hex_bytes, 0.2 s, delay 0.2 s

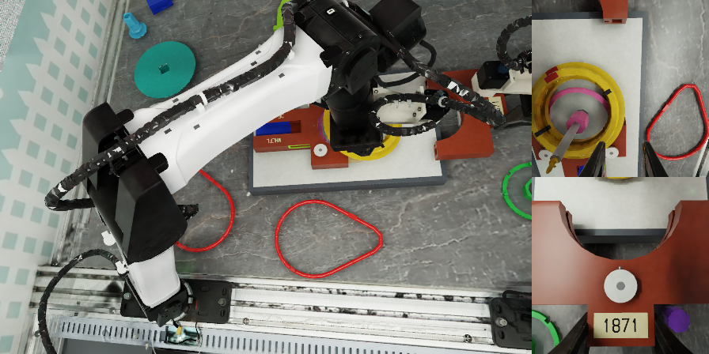R 261 654 316, -52 86 1, 0 -1 100, 50. L 35 580 251, 16 99 -4, -4 -4 -100, 29. Camera 712, -19 93 32, 98 20 0

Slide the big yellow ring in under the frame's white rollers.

800800800800800800E447FC80480380180B7F6AFE
